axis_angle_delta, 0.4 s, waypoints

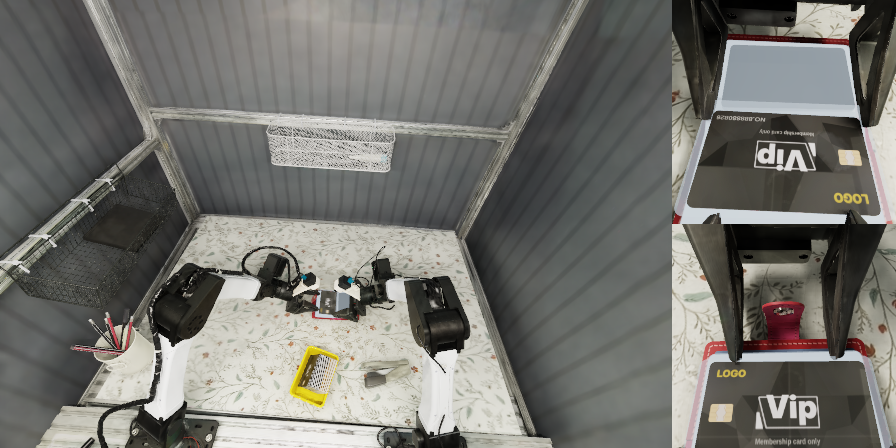R 371 -76 24, 1 88 -47, 100 0 1, 84. L 371 -2 22, 2 -87 -50, -100 -4 3, 55. Camera -78 -69 843, 70 1 -71, 5 -100 3

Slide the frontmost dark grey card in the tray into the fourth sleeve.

right position: 0.0 0.0 0.6; rotation: 0.50 0.30 0.81 0.7; gripper: 8.2
left position: -0.1 1.2 -0.2; rotation: -0.03 -0.82 -0.58 1.5; gripper: 5.6
